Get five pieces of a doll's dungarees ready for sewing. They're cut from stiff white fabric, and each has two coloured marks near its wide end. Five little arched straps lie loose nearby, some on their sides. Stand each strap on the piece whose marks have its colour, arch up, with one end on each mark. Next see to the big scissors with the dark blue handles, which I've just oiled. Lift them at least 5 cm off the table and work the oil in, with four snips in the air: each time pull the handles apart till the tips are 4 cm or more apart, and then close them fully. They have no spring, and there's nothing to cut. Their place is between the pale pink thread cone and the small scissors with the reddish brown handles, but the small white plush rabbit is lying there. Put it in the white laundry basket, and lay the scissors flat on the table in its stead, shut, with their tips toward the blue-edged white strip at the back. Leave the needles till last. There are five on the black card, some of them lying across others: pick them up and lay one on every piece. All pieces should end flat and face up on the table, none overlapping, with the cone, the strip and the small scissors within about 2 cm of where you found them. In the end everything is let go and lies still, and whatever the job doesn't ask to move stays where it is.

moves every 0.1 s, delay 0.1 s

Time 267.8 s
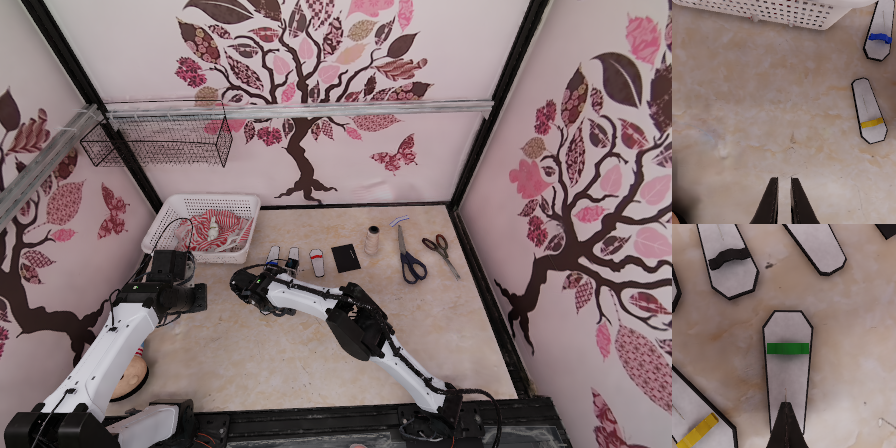C549 R466717363516587547595499469000 L409689348494589545599500513012

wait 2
R501504501
R501507502
R502510503500501501500
R502512503
R503514503
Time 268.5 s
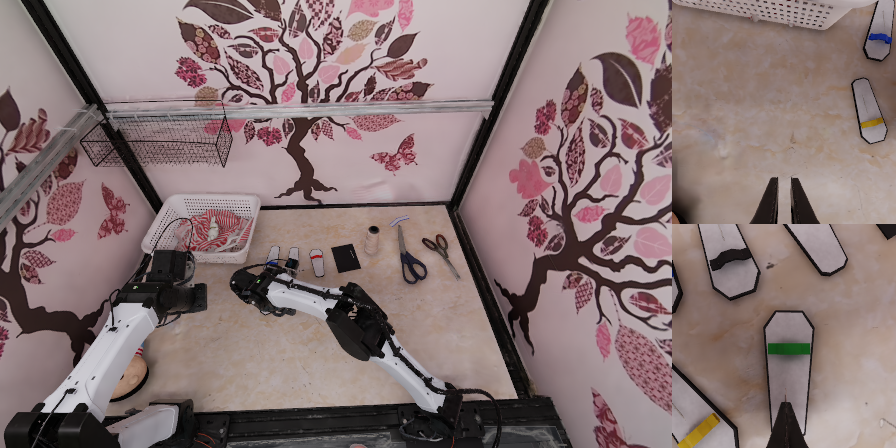C549 R466718363516587547595499469000 L409689348494589545599500513012

R502514503
R503515504
R503514503
R503512503
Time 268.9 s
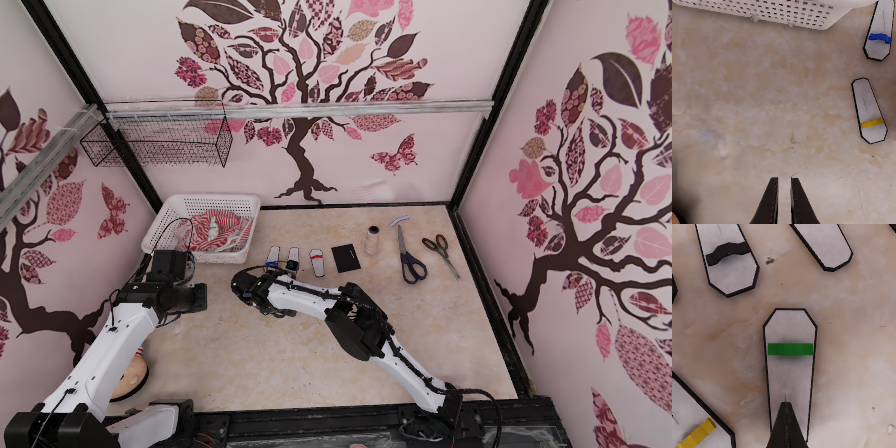C549 R465719363515587547595500469000 L409689348494589545599500513012

R504510503
R504510502
R505510502
R505510502
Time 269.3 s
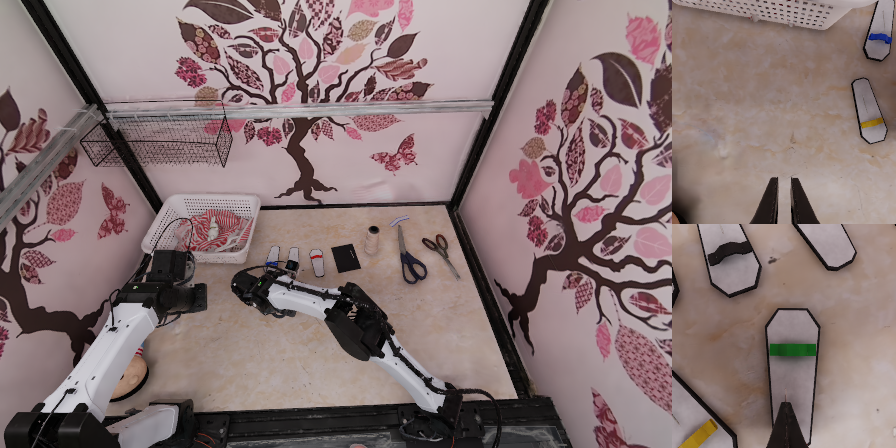C549 R465720364515587548595501469000 L409689348494589545599500513012

R505509502
R503506501
R501504500
R499502499
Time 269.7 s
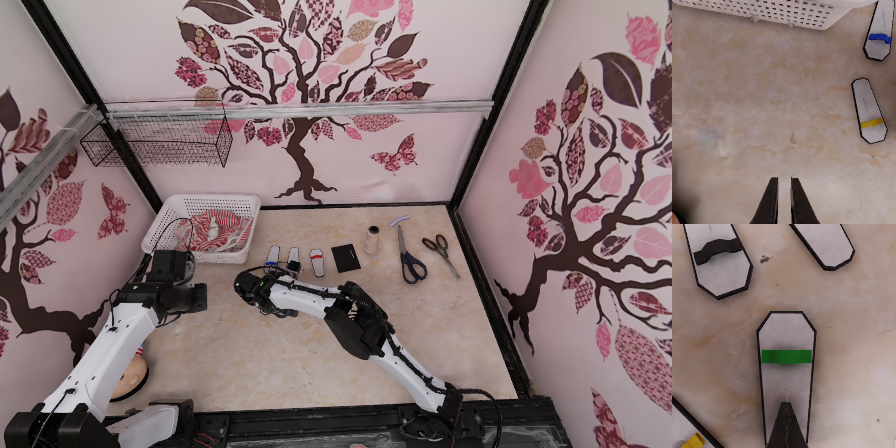C549 R467722364516587547595499468000 L409689348494589545599500513012

hold
hold
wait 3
R499500499499501500516
R499500499499501500516
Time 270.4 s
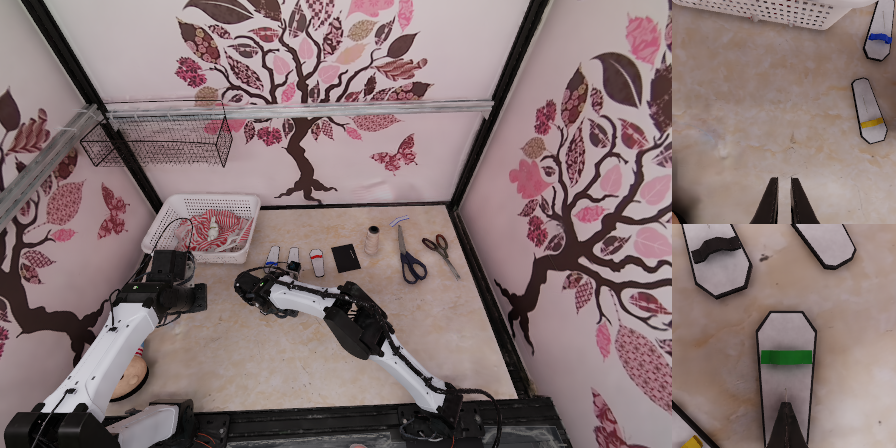C549 R467722364516587547595499468003 L409689348494589545599500513012

R499499499499500500512
R498497500
R498498500
R498498500
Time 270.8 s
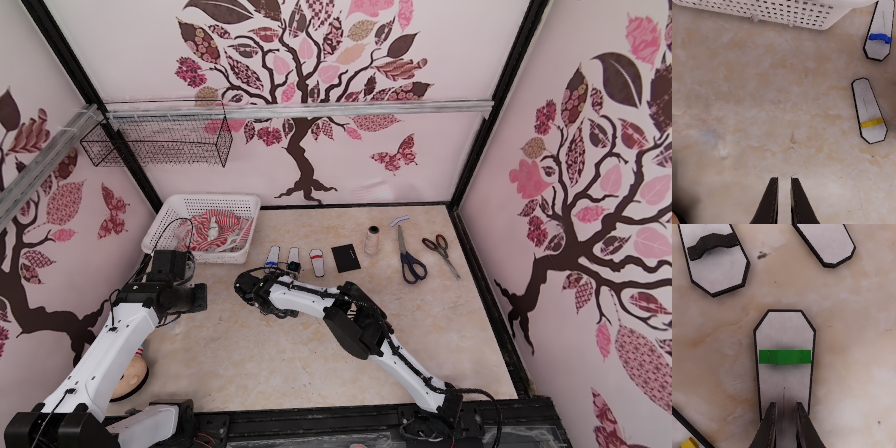C549 R467722364517587546595499468015 L409689348494589545599500513012

R499498500
hold
R499488501502500501500
R497476502503500503500
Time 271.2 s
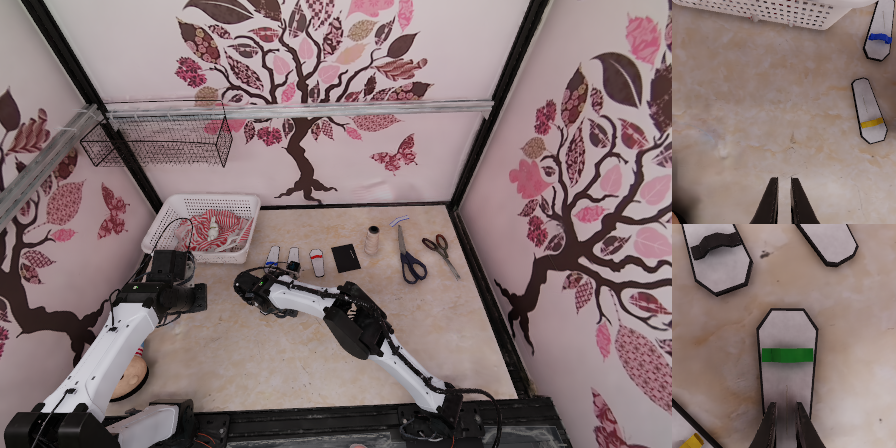C549 R466722364516587546595499468015 L409689348494589545599500513012

R499462504505496503500
R501449505508491503500
R513442513511486503500
R524439521514483503500
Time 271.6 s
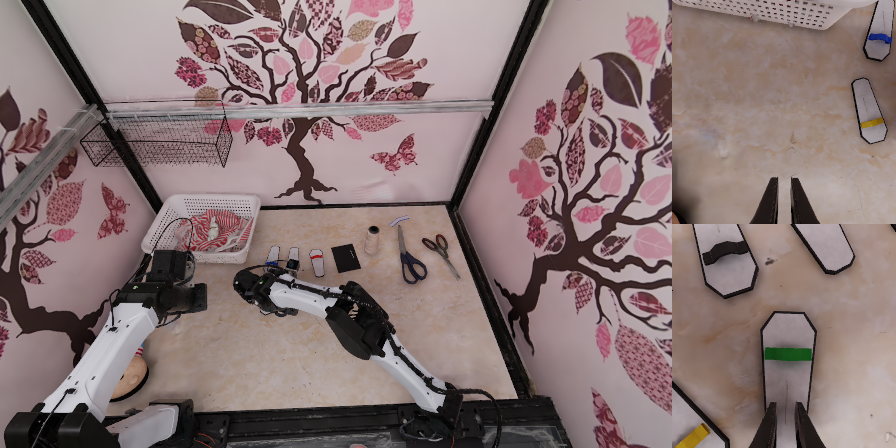C549 R467716364514587548597499474015 L409689348494589545599500513012

R532451530516483503500
R534465538517483503500
R524476534516486503500
R520481532516485503500
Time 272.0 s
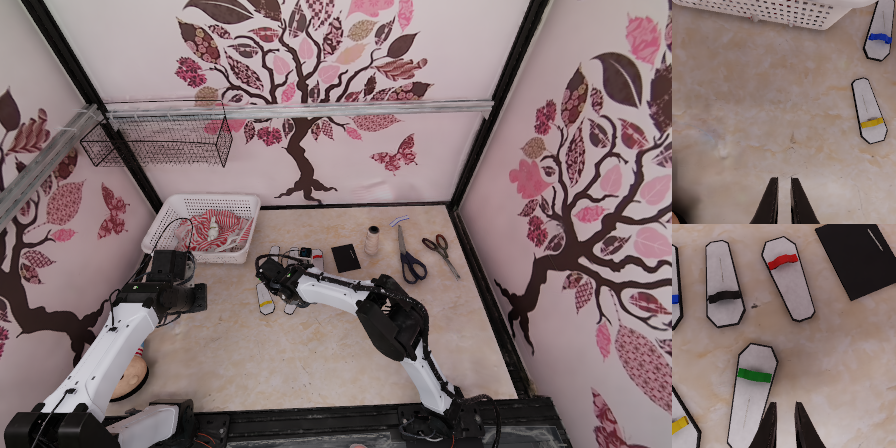C549 R481709370507583555599499489015 L409689348494589545599500513012

R518479532517484505500
R515477528515485505500
R518473532516485507500
R517473534517483508500
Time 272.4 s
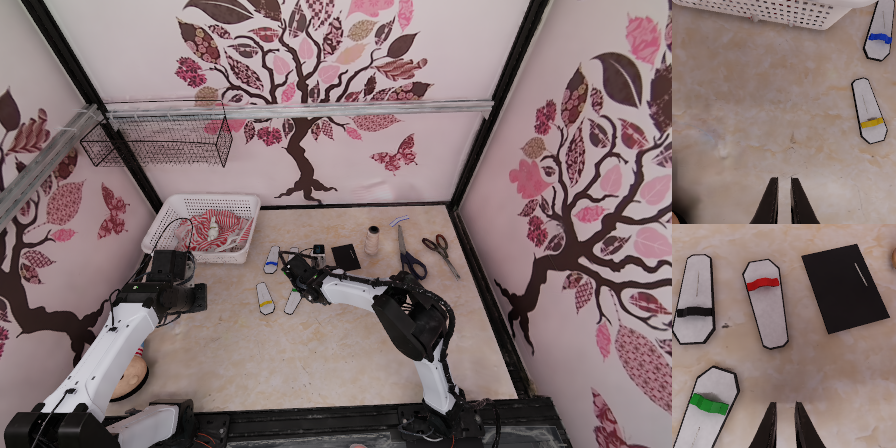C549 R490711377501578562600498501015 L409689348494589545599500513012

R515476527515485507500
R516475529516484506500
R515474530517482507500
R513474525516483507500
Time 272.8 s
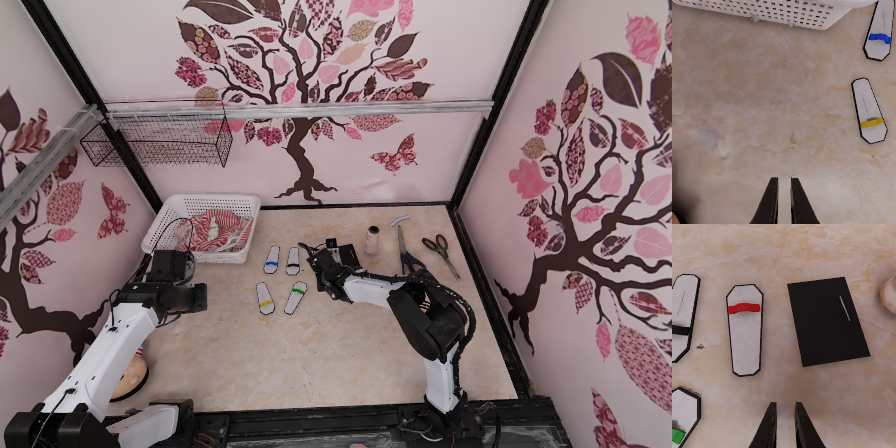C549 R500712384492574566599499514015 L409689348494589545599500513012

R517475528516483506500
R516475529517482506500
R512476525516483505500
R514479527513487505500
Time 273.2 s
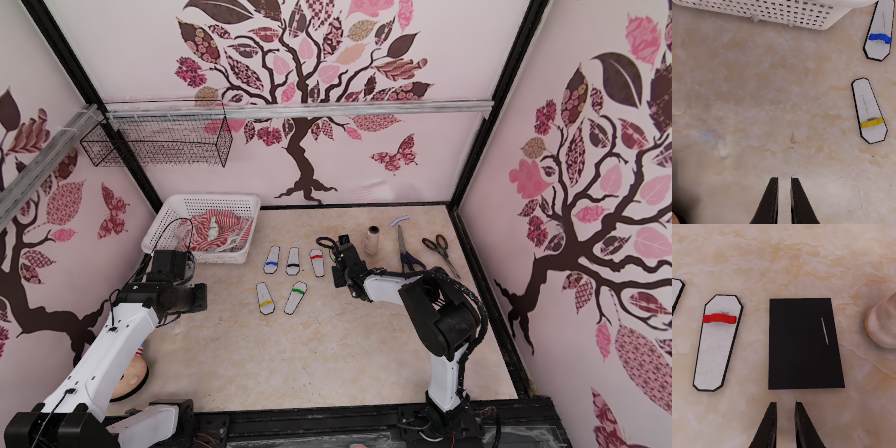C549 R510714391483570569597499525015 L409689348494589545599500513012

R510480527512490505500
R510485526510493505500
R506488519508495504500
R500495518506496503500
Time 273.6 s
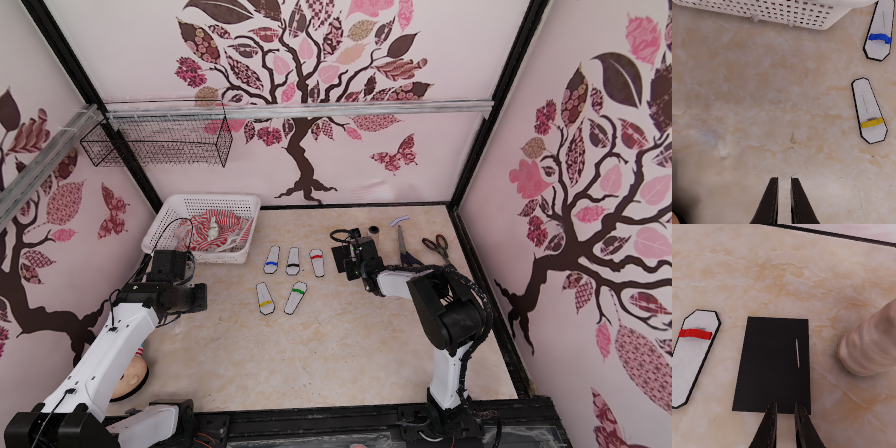C549 R516713397479567571595499530015 L409689348494589545599500513012

R494495517506496503500
R493495519507496503500
R497494519507498503500
R498491518507498503500
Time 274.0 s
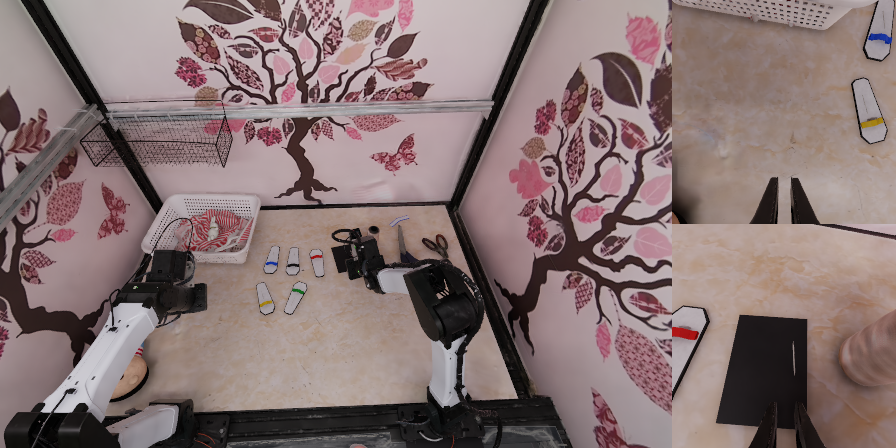C549 R516717399477568570595499532015 L409689348494589545599500513012

R497489518507498504500
R496488517507498504500
R496490517507499504500
R497491515507499503500
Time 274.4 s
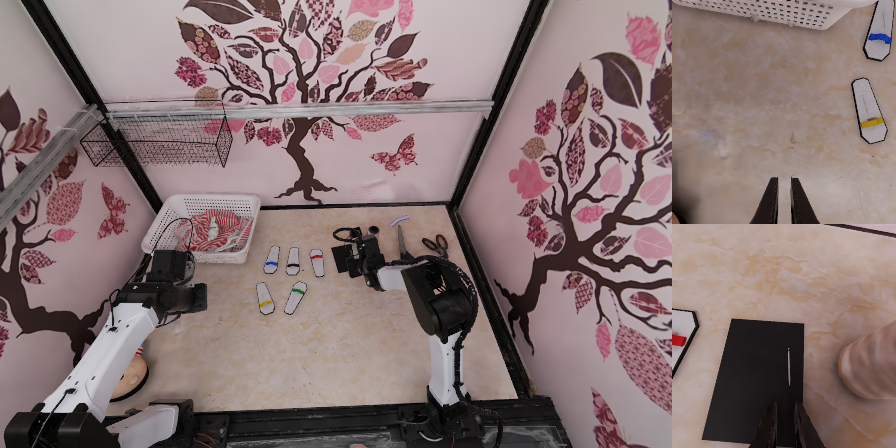C549 R516718402477568570595499532015 L409689348494589545599500513012

R497489513507499503500
R497487511507499503500
R497484511507499503500
R497484511507499504500
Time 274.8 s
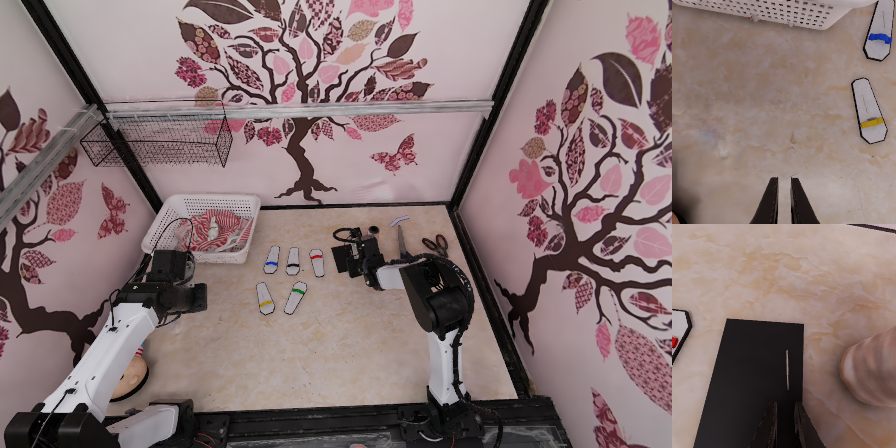C549 R516720403477568570595499532015 L409689348494589545599500513012

R497485510507499504500
R497486510507499503500
R497487508506499503500
R497490505504499502500
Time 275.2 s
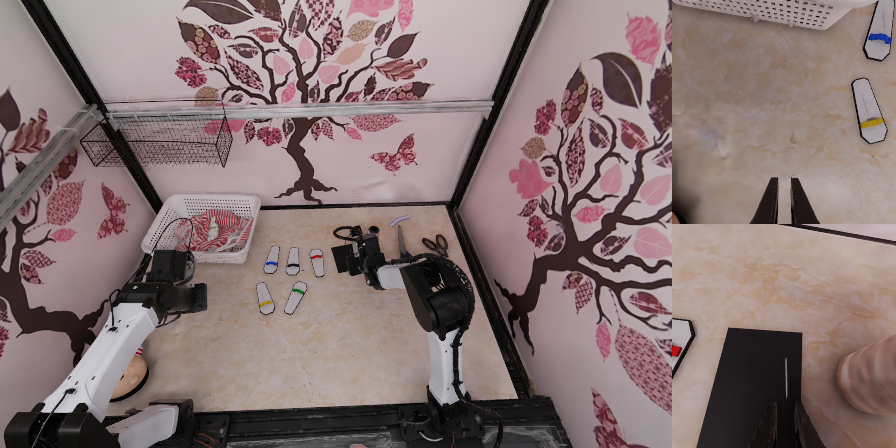C549 R516717405475565572594499533015 L409689348494589545599500513012

R498493503
R500496501
R500497501
R500498500
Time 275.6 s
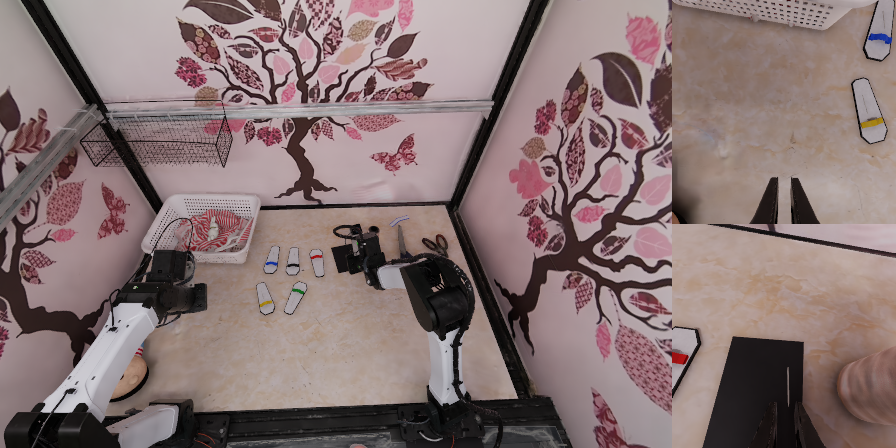C549 R515716405474563573594500533015 L409689348494589545599500513012

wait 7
R499504504
R498509507
R498513509
R499516507
R500521505
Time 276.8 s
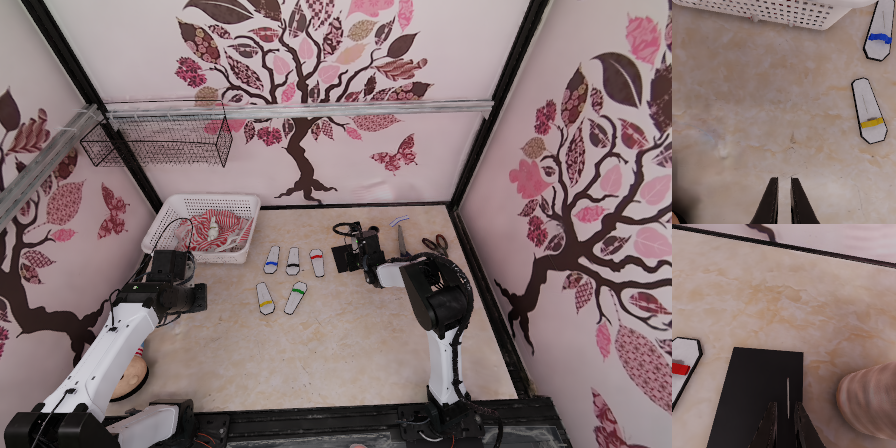C549 R514716408474562574594500533015 L409689348494589545599500513012

R501519505
R500517506
R500517506
R499518506
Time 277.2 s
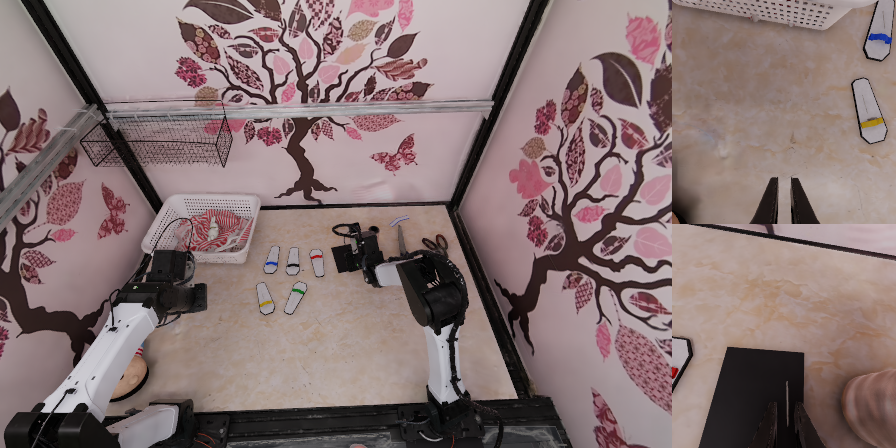C549 R514719409474562574594500533015 L409689348494589545599500513012

R500518506
R500516504
R501513502
R501511501
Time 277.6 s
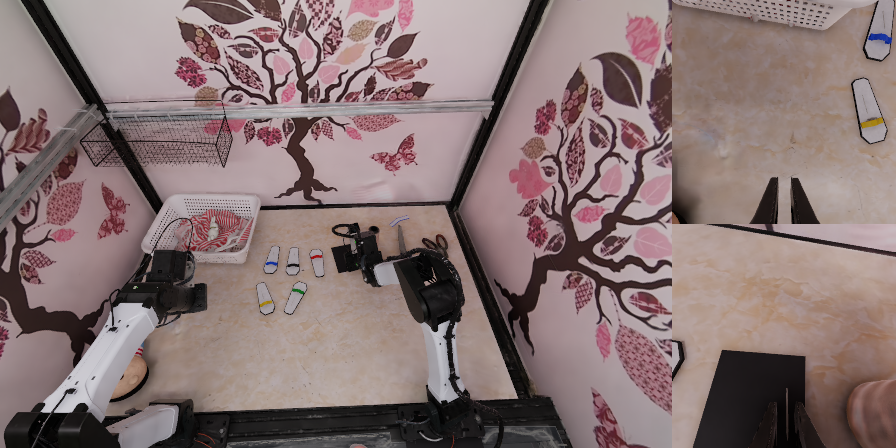C549 R514720410474562574594500533015 L409689348494589545599500513012

R501511501
R501511500
R501511500
R501510500
R500507500
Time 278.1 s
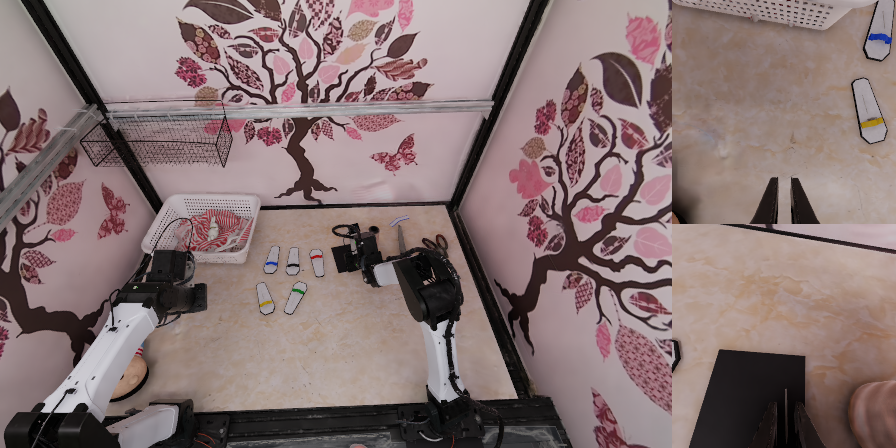C549 R514722410474563573594500533015 L409689348494589545599500513012

R500502500
R500502499
R500502499
R500502499
R500502499
R500502499
R500502499
R500502499
R500502499
R500502499
R500502499
R500502499
R500502499
R500502499
R500502499
R501502499
hold
R500501499500500500485
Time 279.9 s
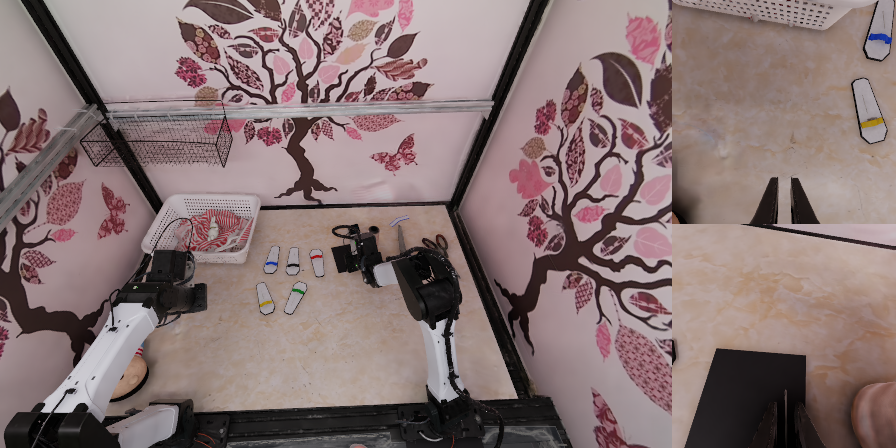C549 R514723411474562574594500533015 L409689348494589545599500513012

R500501499500500500485
R501501499499500499495
R501501498
R501501498
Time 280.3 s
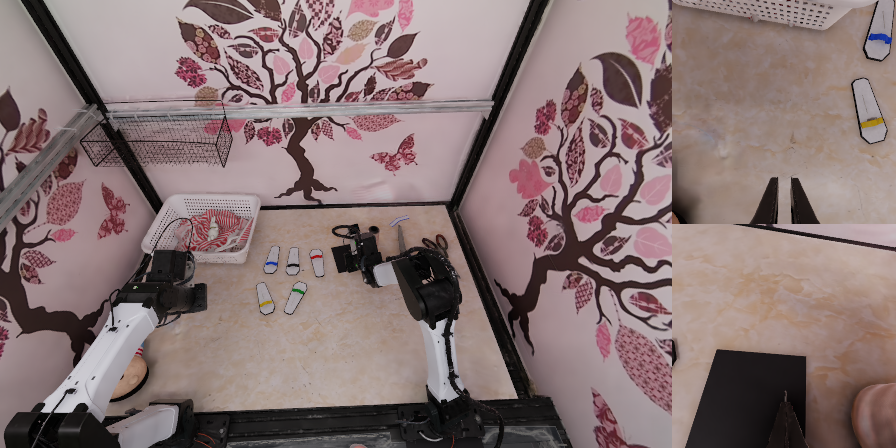C549 R514722411474562574594500534000 L409689348494589545599500513012

R501501498
R501501498
R501501498
R499480503503501501500
R497459507507501503500
R495448498507504503500
R493437490508506504500
R485435484508508504500
R476444476507508505500
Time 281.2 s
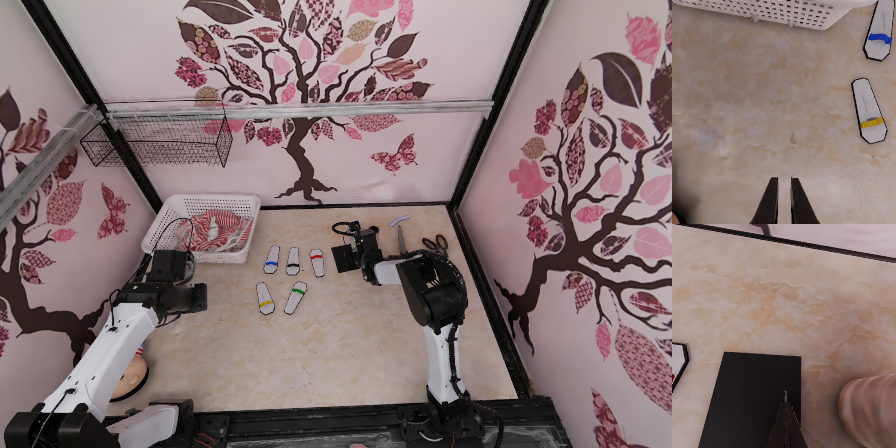C549 R513712408476561576595499531000 L409689348494589545599500513012

R478461478505508504500
R478479477502509503500
R477488479501511503500
R478488481501511503500
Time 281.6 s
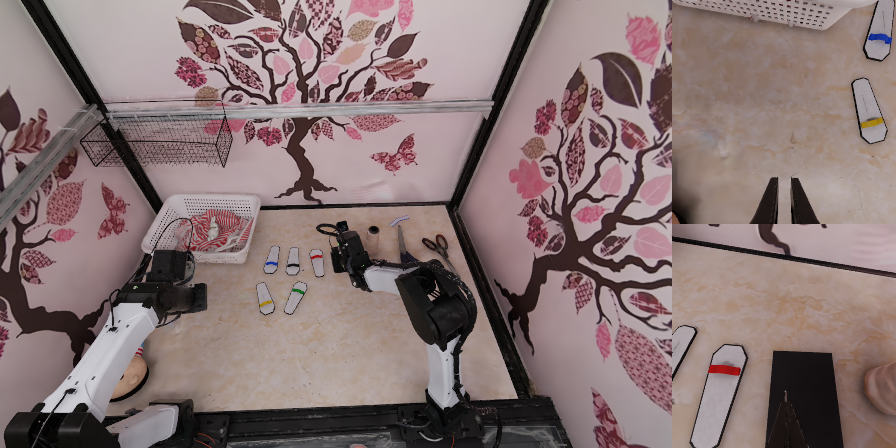C549 R503708400479562576596499527000 L409689348494589545599500513012

R474490483502509503500
R472490487503507503500
R473491492503506503500
R481491498504506503500
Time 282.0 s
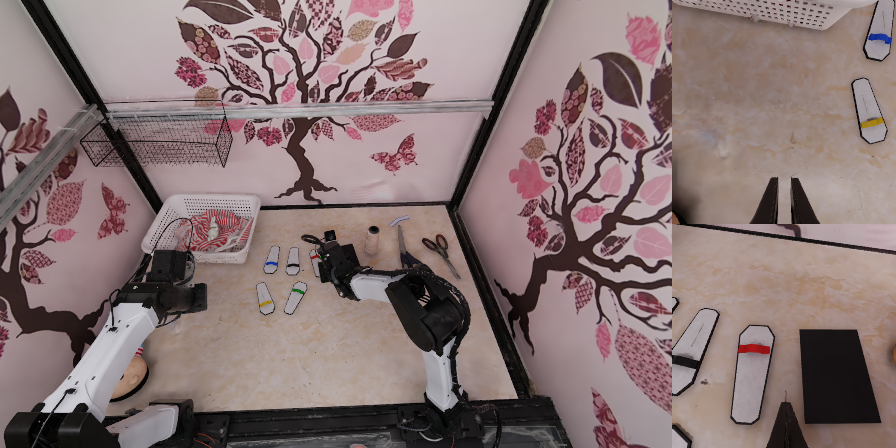C549 R493710392482564575597499525000 L409689348494589545599500513012

R488498502503506503500
R492501506503505502500
R491502509503504503500
R490499509504504503500
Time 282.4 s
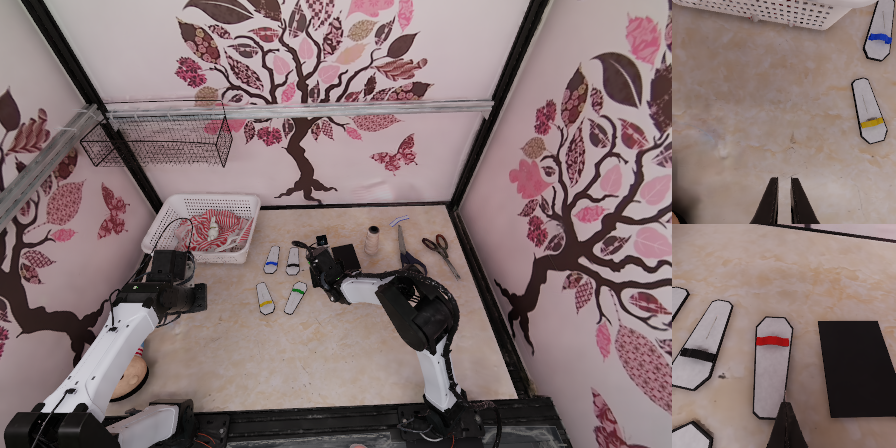C549 R490714391484566574597497523000 L409689348494589545599500513012

R491496509504503503500
R490492509505503504500
R489491509505503504500
R489492508505503504500
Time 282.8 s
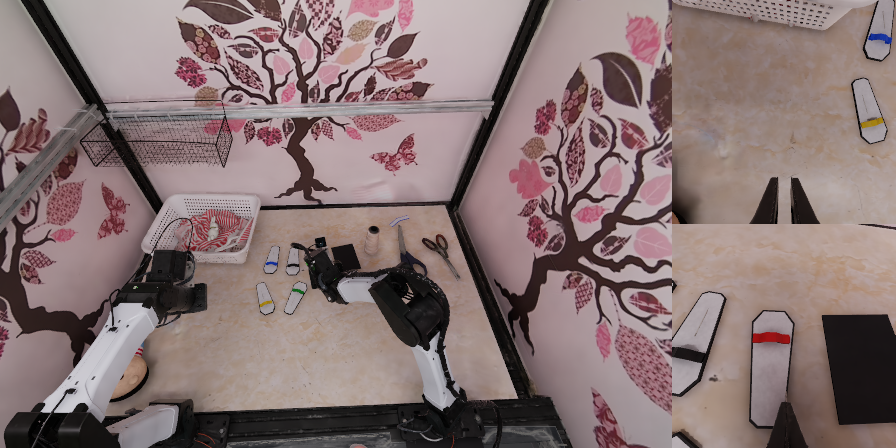C549 R489717392486567573597497522000 L409689348494589545599500513012

R489493508505503504500
R491492507505502504500
R492489508505502504500
R493486508506502505500
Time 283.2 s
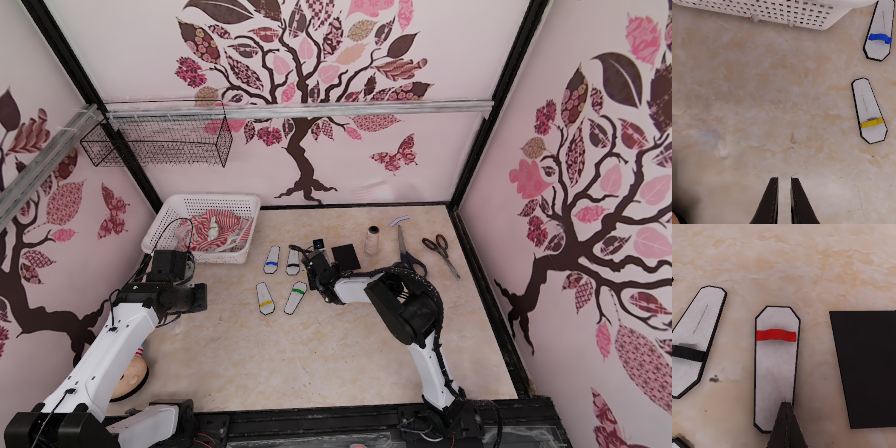C549 R488720392486567573597496522000 L409689348494589545599500513012

R493484508506502505500
R493484508506502505500
R493485508506502505500
R494486507505502504500
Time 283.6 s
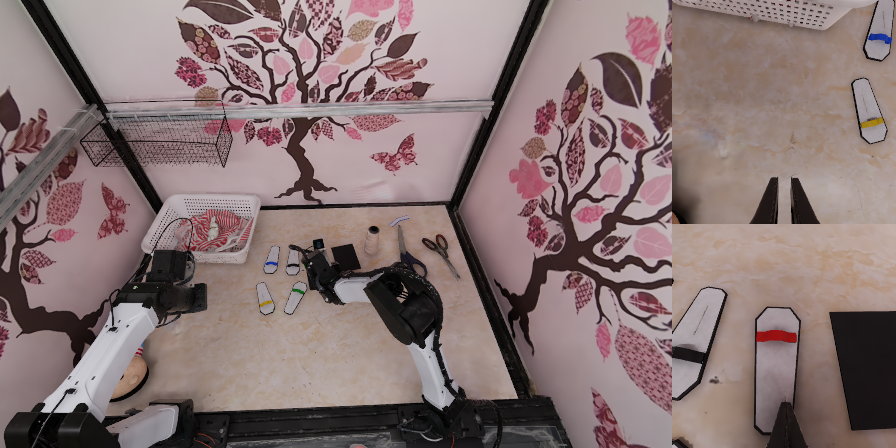C549 R488719392486566574598497522000 L409689348494589545599500513012

R495488505504502504500
R497492503503501502500
R499496502
R500497501
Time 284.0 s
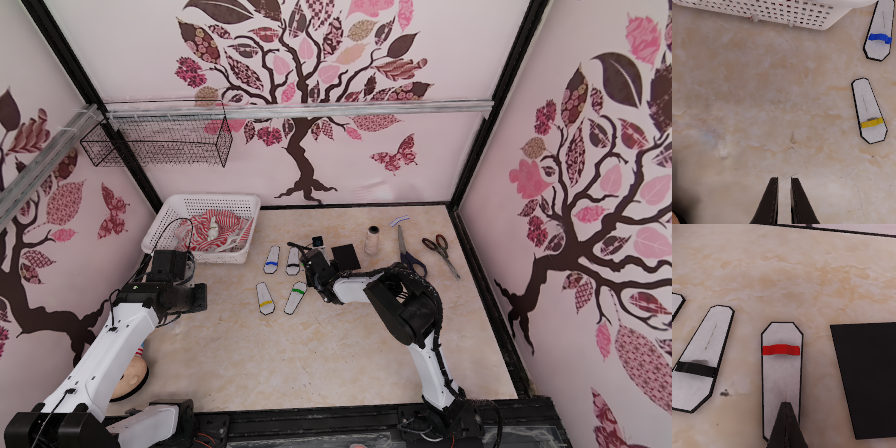C549 R486716394485563576598499520000 L409689348494589545599500513012

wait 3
R498503503
R496507505499501500500
R496509506
R498515505
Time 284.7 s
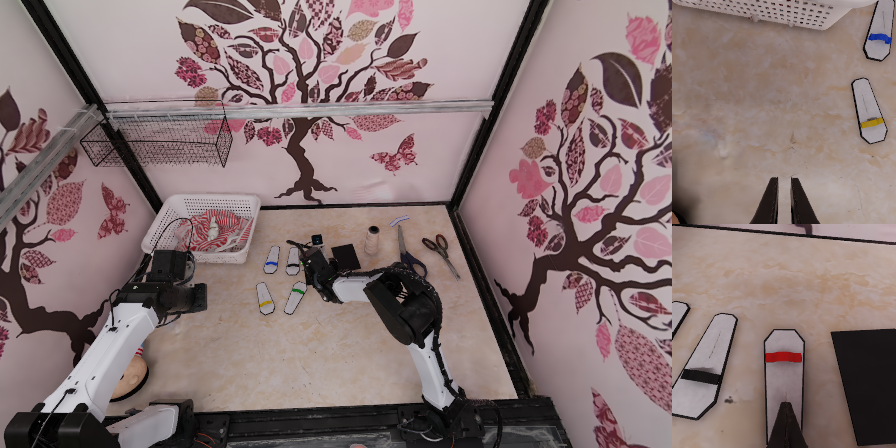C549 R485714396484561578598500520000 L409689348494589545599500513012

R501520503498501498500
R502519503
R501517505
R500514506
